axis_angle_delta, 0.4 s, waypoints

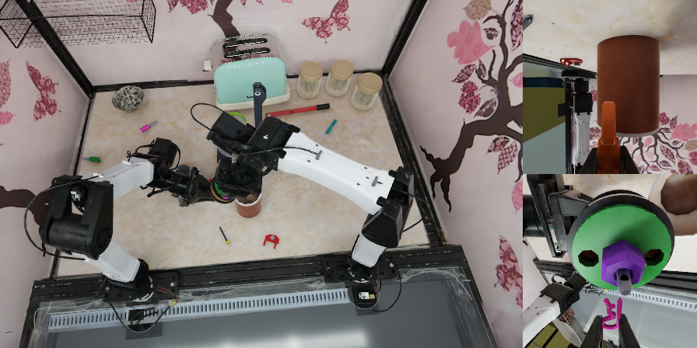R 166 37 240, -7 44 -89, -20 -88 -42, 15. L 219 81 112, -22 -88 -42, 97 -24 0, 14. Camera -133 -28 915, 45 -3 -89, -8 -100 -1

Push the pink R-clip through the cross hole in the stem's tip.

right position: 0.4 0.0 -0.4; rotation: -0.09 -0.11 -0.99 0.6; gripper: 0.0
left position: 0.0 0.0 0.0; rotation: 0.12 0.99 0.05 0.7; gripper: 0.0
